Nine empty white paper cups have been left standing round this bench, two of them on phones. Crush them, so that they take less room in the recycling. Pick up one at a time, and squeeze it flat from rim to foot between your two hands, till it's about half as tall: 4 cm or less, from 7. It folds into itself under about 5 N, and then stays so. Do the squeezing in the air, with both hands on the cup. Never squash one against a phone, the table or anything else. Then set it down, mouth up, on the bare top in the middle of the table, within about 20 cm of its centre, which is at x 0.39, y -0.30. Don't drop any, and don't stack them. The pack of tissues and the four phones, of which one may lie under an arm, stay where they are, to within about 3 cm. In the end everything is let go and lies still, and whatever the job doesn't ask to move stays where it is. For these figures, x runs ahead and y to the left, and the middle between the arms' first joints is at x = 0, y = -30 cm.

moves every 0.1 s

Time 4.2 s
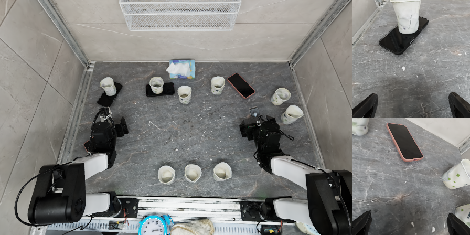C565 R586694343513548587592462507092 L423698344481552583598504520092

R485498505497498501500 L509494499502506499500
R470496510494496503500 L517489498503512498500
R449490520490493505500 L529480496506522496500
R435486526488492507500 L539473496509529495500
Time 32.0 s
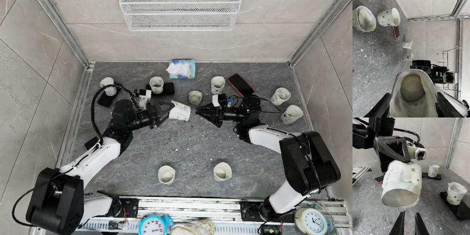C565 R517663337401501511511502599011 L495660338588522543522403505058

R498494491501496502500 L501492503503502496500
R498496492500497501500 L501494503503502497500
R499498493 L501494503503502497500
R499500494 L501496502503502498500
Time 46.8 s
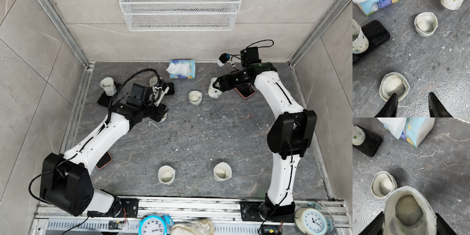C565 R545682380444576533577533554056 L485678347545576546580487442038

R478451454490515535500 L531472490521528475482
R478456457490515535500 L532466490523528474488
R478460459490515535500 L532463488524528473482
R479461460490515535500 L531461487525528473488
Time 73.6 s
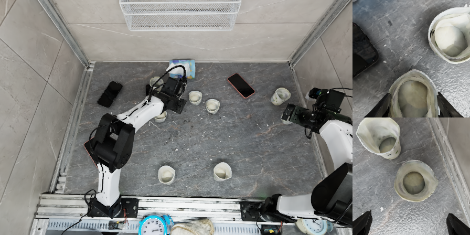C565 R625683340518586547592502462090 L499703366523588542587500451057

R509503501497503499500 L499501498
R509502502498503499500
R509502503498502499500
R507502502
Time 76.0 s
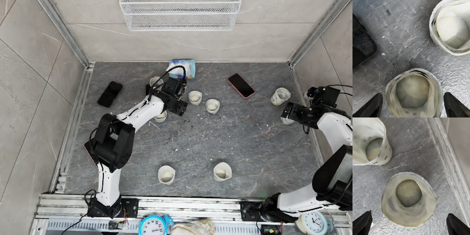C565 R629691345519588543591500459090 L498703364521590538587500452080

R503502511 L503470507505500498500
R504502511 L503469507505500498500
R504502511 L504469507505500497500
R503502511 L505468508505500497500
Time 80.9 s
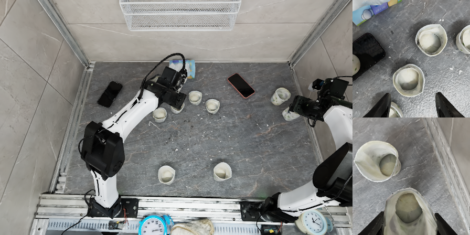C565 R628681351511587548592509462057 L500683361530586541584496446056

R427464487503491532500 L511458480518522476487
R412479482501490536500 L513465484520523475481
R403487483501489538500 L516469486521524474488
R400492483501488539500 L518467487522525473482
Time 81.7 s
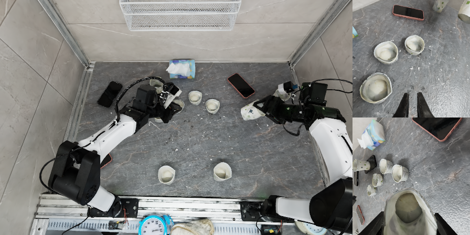C565 R577668342449569552572567481057 L503677346577553535552479417013

R408480492506490539500 L516456479526527471500
R410478493506490539500 L514457476526527471500
R412475494506491538500 L512456474526526472500
R420474496507492535500 L510460475524524474500
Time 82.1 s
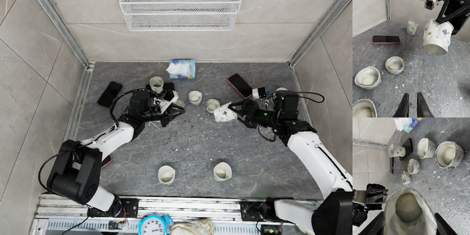C565 R548665338425546547546588488057 L507669340594526523528484405012

R427472497508493533500 L508468476521522477500
R442472500508494528500 L505476479517519481500
R453475501508495523500 L502479481514516484500
R472484503506497516500 L500481486512511489500
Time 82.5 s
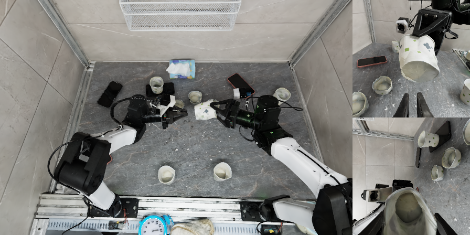C565 R530658337413523545523597496057 L509665335599506510511491401012

R486494503504499509500 L498485490509507493500
R495500503502500505500 L497490494507504496500
R497505502 L497495496504503498500
R497509501 L496498497503502499500
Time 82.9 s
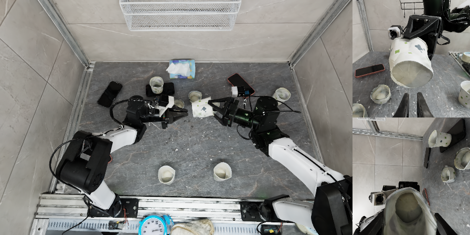C565 R528654338412516545518598499057 L509661333600502506507496400012

R497510501 L496500498
R498510501 L497501498
R498506500 L498501499
R499502500
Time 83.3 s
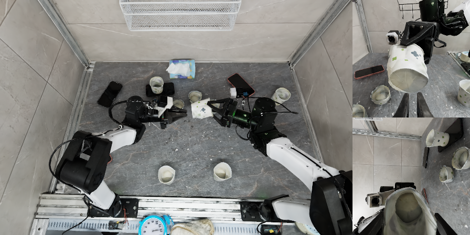C565 R528657338412516545517598498057 L509661333600501505505497400012

hold
hold
hold
hold
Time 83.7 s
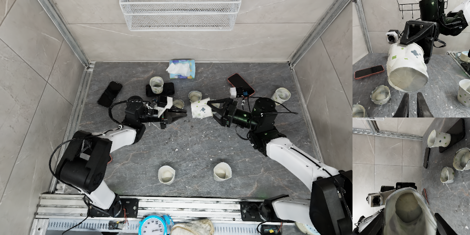C565 R527657338412516545517599499057 L508661333600501505505497400012

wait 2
R498501499 L501497502
R497501499 L502493503
R497501499 L502492503
R495502500 L506491503
R493503500 L509489504
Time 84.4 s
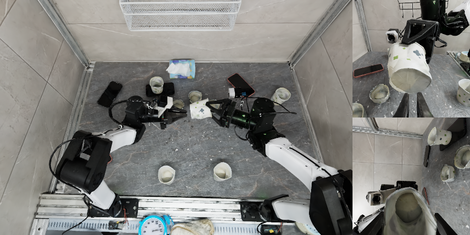C565 R526657337411516543517599499057 L508662333600501505505496400012

R490504500 L513487505
R490504500 L514486506
R490502501 L517488504
R490502502 L517490503
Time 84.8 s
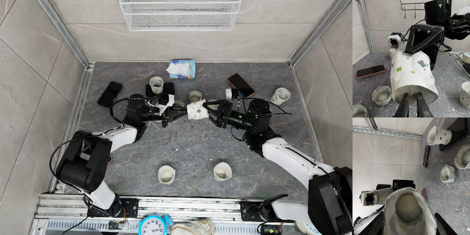C565 R524658338412516545518598499057 L510660335600502507507496400012

R487503499 L521489501
R483503497 L524488499502502499500
R485502495 L522488497502503499500
R485501495 L521487497502503499500
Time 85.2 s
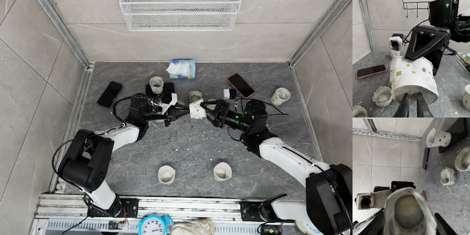C565 R521659339413516547518598499057 L512661336600502508508495400012

R485501495 L521486497502503499500
R485501495 L522486496503503499500
R484501494499497500500 L523486496503503498500
R483500494499497500500 L522486496503503498500
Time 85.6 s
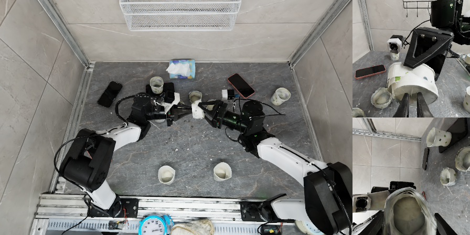C565 R520660339414517548518598499057 L514661336600503508508494401012

R484500494499497500500 L522485496503503498500
R486498495500497501500 L519484496504502498500
R486497494500496501500 L518483495504503498500
R486497492500495501500 L518483494504503498500
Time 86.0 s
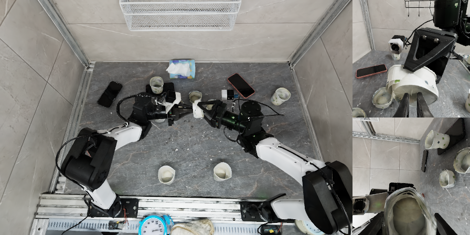C565 R519661339415517550519598498057 L515661337600503509510494401012

R486497491499494501500 L518483493504504498500
R486497491499494501500 L518483492504504498500
R486497491499494501500 L518483492504504498500
R486497490499494501500 L518483492504504498500
R486497490499494501500 L518483492504504498500
R491497493499494501500 L506488493504504498500
R497498495499494501500 L493494494504504498500
R502498497499493501500 L482500496504504498500
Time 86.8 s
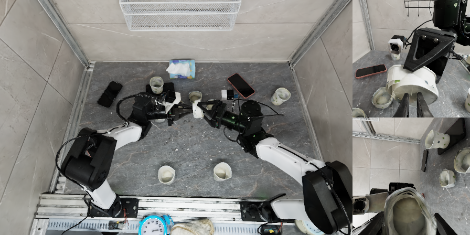C565 R519661339414517548518598498057 L514661337600503508508494401012

R507498500500494501500 L471505497504504498500
R512504503502494492500 L473507505500497500500
R515509505506494483500 L481506509496492502500
R515514504509492474500 L488504515492485505500
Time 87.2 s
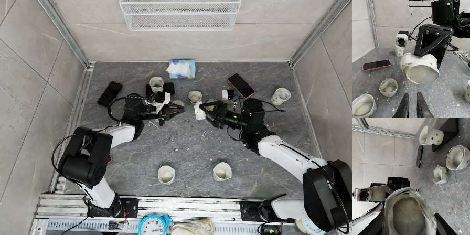C565 R522664339413524544527596500057 L506665339599504512513492401012

R515515503511490469500 L487504522489478507500
R518519500511489465500 L484502526487471509500
R520523499511490463500 L481503530485468511500
R523527498510490461500 L479506532483465512505
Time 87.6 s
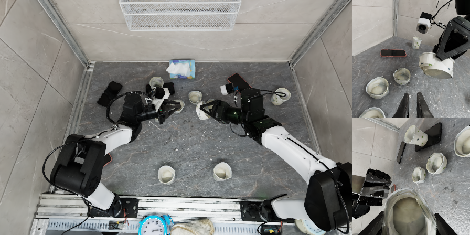C565 R525668341420545540554583514057 L502667346592515535537482409013

R525531499509491460500 L478509532482465512505
R526532500509491459500 L478508532481464512517
R527532499509491459500 L480504531482464511514
R525530498509490459500 L480497531484464511521
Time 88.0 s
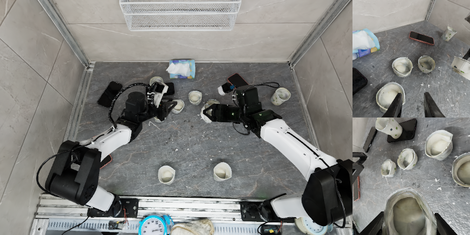C565 R531677342438568540579556526057 L496674355574537557567473431033

R525528499510490460500 L478495531485464511514
R525535501510491461500 L476495530485463511521
R525543503510492462500 L476496528485463511514
R521549503508493467500 L475500527484463511521
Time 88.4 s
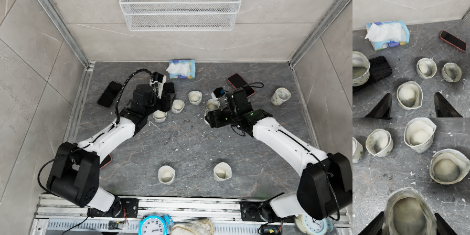C565 R536688342461582542589523539057 L491673364548552571588474460059

R519554502506495472500 L474508525482463511514
R515545502505497480500 L472513523480463512521
R511532504505498487500 L471514521480463512514
R507513507505499493500 L471511520481463513516
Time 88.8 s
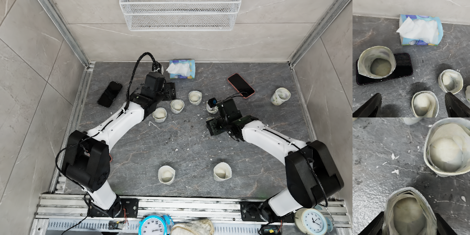C565 R539703340476588541590505543057 L486677375518568571598480495084

R504503507505500496500 L471511517481463513509
R503499505503500497500 L471510513482465513505
R503500501 L471511508482468513500
R503501499 L473509501484473512500
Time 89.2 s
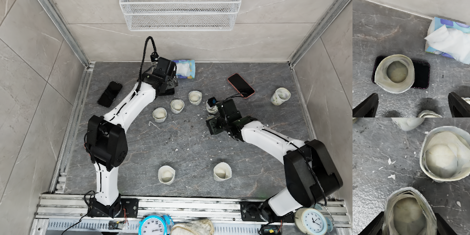C565 R539702342477586545590502544057 L481680385491579561596490527091

R503502498 L474507497486477511500
R503502498 L478504490490484509500
R502502498 L483501487493490508500
R502502498 L486498486495493506500
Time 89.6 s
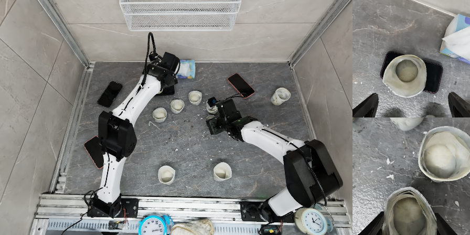C565 R540702342478586545590500544057 L478683385480583551592498539091

R501501498 L490495491498495505500
R501502498 L492493495500496504500
R501501498 L493493497500497504500
L495493498501498504500
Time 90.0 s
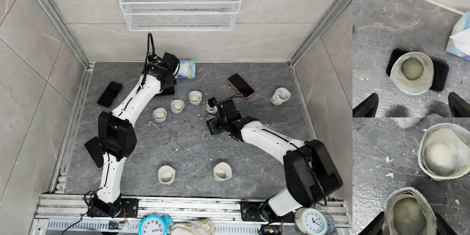C565 R540703342479587544590500544057 L476682384477584550591501541091

L497494499501498503500
L498498499
hold
hold
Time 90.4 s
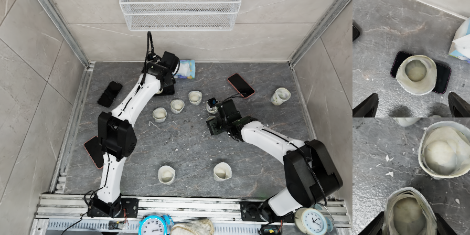C565 R540703341479587544590500544057 L474681384474583550590503543091

L501502500
L502502500
L502502500
L502502500
hold
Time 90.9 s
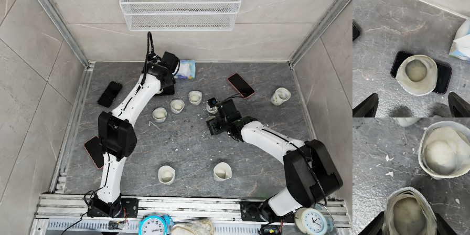C565 R540703341479587544590500544057 L474681384473583549590503543091

hold
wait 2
R499499501500500501523 L502502502
R499499501500500501523 L502504504
R499500501500500501515 L502506505
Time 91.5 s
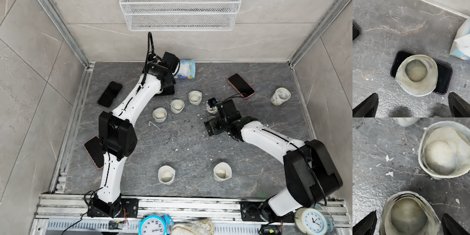C565 R540703341479587544590500544079 L474682384473583549590504543091

R500499501 L502506507
R500498501 L501504508
R500498501 L501502509
R500495501 L500502509
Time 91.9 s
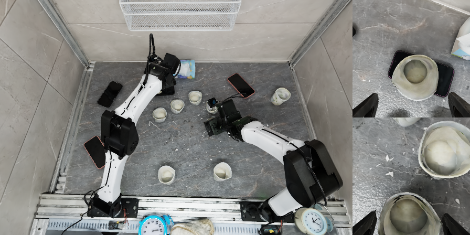C565 R540703341479587544590500544079 L475685385473583548590504543091

R500492501 L499502510
R500490501 L498502510
R500486502 L498503510
R499483503 L497504510
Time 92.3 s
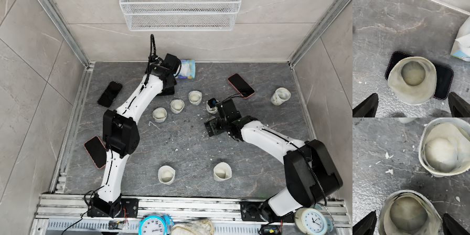C565 R541703341479588542590500544079 L475687386473583549590504543091

R499481503 L496503509
R499480503 L495504510
R499478503503501501500 L494504510
R499476504503501501500 L495505510
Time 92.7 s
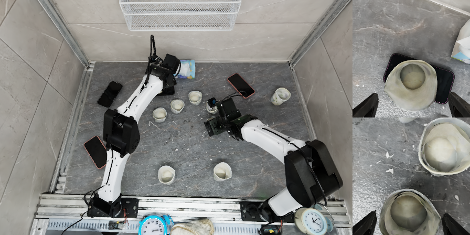C565 R541702341480589541590500544079 L475689387473583549590504543091

R498474504504501502500 L495505510
R498473504504500502500 L495505510
R498475503503500502500 L496503510
R498475503503500502500 L496501509
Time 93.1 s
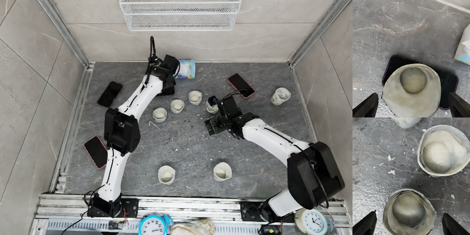C565 R541699341480589541590500544079 L474691389472583549590505544091

R498475503503500502500 L496500509
R499475502503500502500 L497500508
R499474502504500502500 L497500508501502498495
R499474503504500502500 L498500507501502498495
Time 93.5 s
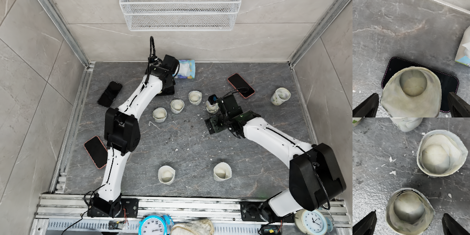C565 R541697341480589541590500544079 L474691389472583549590504543088

R499475503504501502500 L498499506
R498474503503500502500 L498499505501501498490
R499474502503500502500 L498500504500501498490
R499474502503500502500 L498500504500501498494
